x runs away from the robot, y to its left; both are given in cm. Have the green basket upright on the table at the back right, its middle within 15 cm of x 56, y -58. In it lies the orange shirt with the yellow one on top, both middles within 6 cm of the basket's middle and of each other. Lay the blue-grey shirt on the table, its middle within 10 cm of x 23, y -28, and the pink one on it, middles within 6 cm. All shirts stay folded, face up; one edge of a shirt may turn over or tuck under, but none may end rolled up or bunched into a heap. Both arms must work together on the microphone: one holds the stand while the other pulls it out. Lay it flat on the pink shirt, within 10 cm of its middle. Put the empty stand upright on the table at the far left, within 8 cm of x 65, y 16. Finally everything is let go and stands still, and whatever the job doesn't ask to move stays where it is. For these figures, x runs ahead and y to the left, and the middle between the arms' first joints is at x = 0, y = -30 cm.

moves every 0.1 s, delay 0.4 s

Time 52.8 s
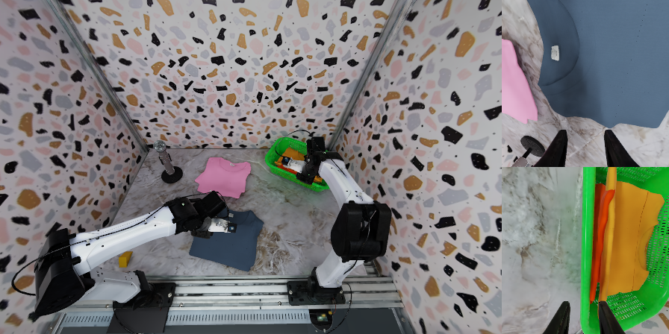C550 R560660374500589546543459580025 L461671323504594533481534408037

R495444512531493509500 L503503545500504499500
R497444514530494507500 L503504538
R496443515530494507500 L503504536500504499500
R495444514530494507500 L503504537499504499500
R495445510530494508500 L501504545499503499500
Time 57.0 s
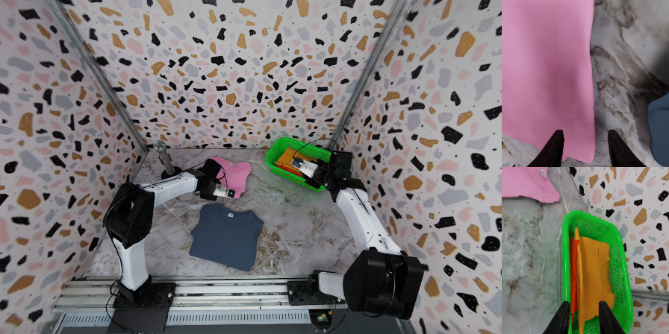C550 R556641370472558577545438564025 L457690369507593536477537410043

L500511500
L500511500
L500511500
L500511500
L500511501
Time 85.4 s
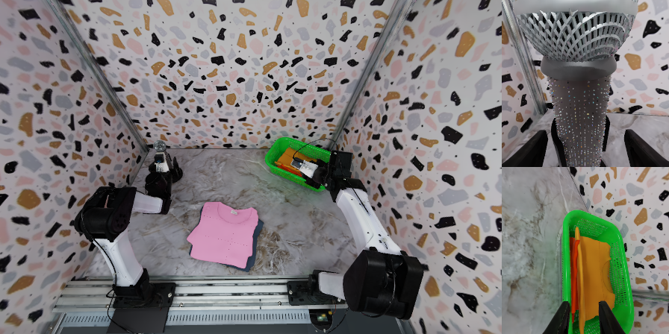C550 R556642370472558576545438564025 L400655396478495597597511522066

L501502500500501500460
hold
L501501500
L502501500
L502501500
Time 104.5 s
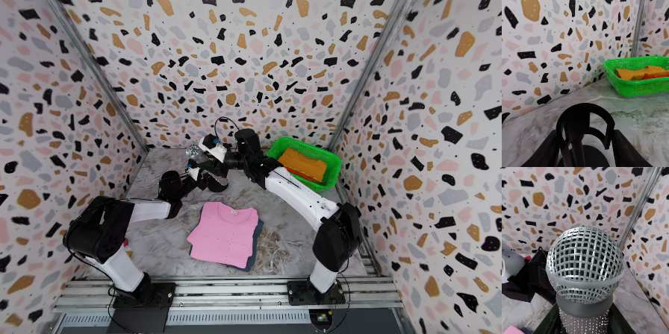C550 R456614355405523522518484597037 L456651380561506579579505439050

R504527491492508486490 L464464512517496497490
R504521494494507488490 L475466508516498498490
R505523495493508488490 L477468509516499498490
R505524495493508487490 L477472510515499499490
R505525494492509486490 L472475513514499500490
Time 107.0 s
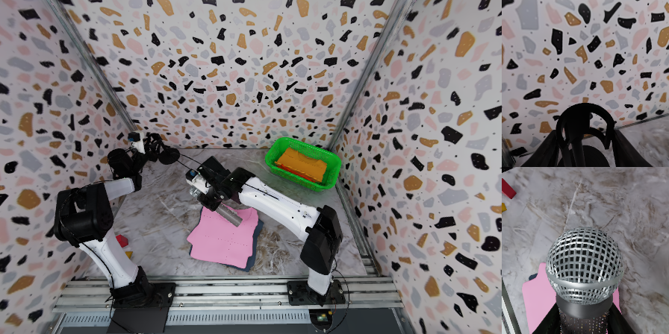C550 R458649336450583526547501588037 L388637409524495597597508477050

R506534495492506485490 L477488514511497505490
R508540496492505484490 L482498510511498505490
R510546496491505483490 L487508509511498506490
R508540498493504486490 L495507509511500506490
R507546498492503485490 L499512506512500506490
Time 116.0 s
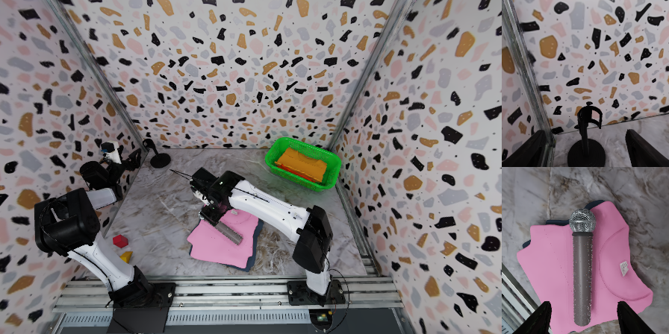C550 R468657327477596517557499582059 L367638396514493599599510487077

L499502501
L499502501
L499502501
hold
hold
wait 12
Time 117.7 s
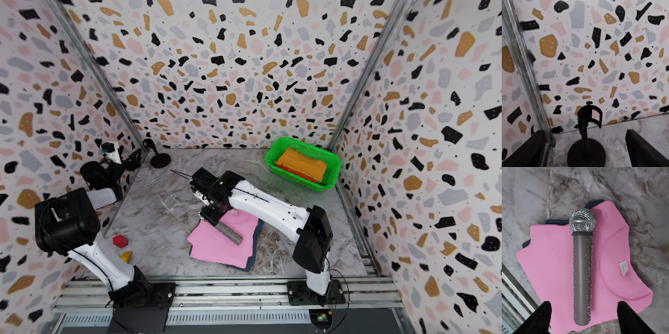C550 R468657326477596517557499582059 L367639396514493599599510487077

done
